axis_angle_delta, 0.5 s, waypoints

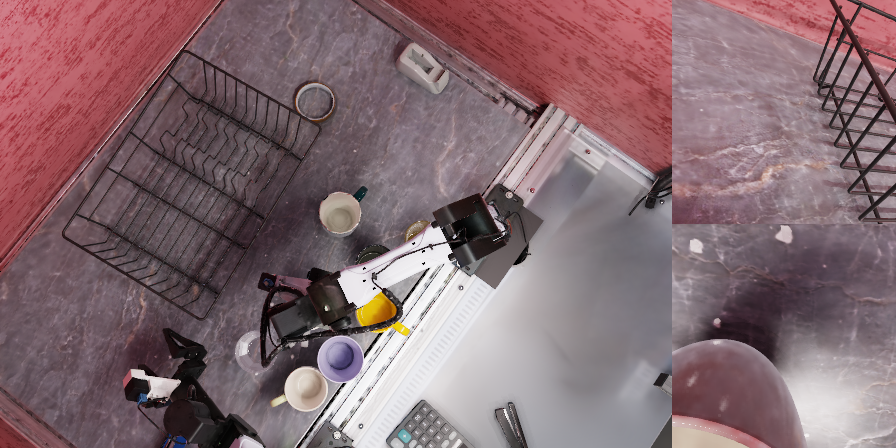R 198 20 89, 18 0 -98, 34 -94 6, 40. L 373 284 115, 93 -18 -32, -3 -91 41, 94. Camera 138 38 1352, 9 -12 -99, -80 -60 0

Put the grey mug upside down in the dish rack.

right position: 0.4 -0.4 0.5; rotation: -0.91 -0.39 0.14 0.4; gripper: 0.0
left position: -1.4 -3.4 2.6; rotation: -0.86 0.16 -0.48 18.6
